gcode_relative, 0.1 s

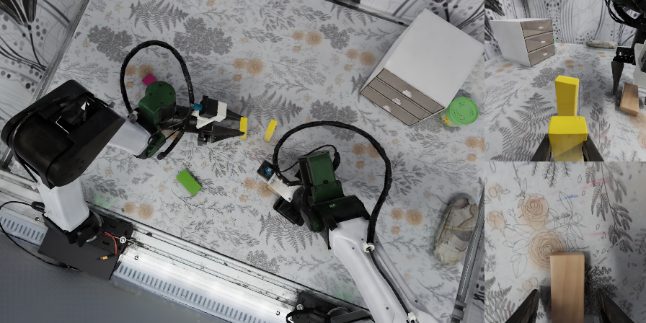R 233 -103 17, 9 33 -94, 96 -27 0, 58. L 333 55 67, 26 -95 -16, -97 -26 1, 29. Camera 159 -21 768, 14 6 -99, 35 -94 0

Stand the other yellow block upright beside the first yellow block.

T1 G91 G1 X0.1 Y0.4 Z0.2 A0.1 B-0.1 C0.0 S17.9
T2 G91 G1 X-0.1 Y-0.3 Z0.8 A0.3 B-0.1 C0.1 S67.6
